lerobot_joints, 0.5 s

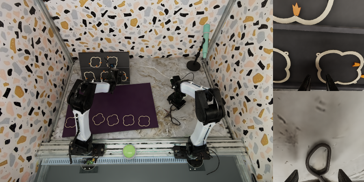R joints 13 104 63 -50 -1 61, 295 -236 31, 0 1 -100, -74 -67 0, 58. L joints -18 116 65 13 -16 -17, 510 186 73, 81 2 -59, 8 -99 7, 21. Camera -199 -11 928, 56 4 -82, 3 -100 -2
{"right_j1.pos": 13.4, "right_j2.pos": 104.2, "right_j3.pos": 63.0, "right_j4.pos": -50.0, "right_j5.pos": -1.2, "right_j6.pos": 60.7, "right_grip.pos": 63, "left_j1.pos": -17.8, "left_j2.pos": 116.4, "left_j3.pos": 65.4, "left_j4.pos": 12.6, "left_j5.pos": -15.9, "left_j6.pos": -17.1, "left_grip.pos": 23}

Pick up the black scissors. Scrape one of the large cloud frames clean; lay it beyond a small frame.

{"right_j1.pos": 13.1, "right_j2.pos": 104.2, "right_j3.pos": 62.7, "right_j4.pos": -49.5, "right_j5.pos": -1.1, "right_j6.pos": 61.5, "right_grip.pos": 63, "left_j1.pos": -17.8, "left_j2.pos": 116.4, "left_j3.pos": 65.4, "left_j4.pos": 12.6, "left_j5.pos": -15.9, "left_j6.pos": -17.1, "left_grip.pos": 22}
